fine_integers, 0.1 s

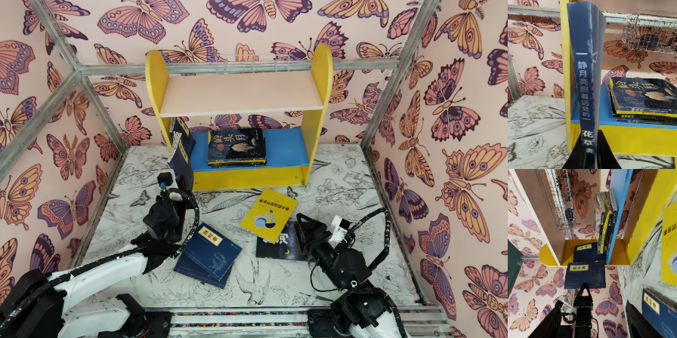R 213 -177 225, 87 50 -1, -1 -1 -100, 60. L 349 174 255, 100 3 -2, 4 -100 8, 10. Camera -130 -55 882, 64 0 -77, -1 -100 -1
21301,-17661,22544,-14203,8172,-8144,6015,34856,17351,25524,22161,1284,21773,1035

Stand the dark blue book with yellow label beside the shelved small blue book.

21316,-17665,22855,-14147,8118,-8169,6022,35070,17424,26743,22010,1542,21951,0
